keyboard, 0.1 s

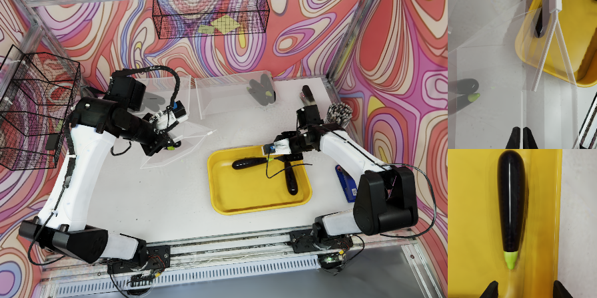R 170 764 433, -51 83 24, -17 -37 91, 46. L -170 578 361, 42 87 24, 52 -1 -86, 1. Camera 865, -2 86 50, 100 3 0

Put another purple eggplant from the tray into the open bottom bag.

L> x1
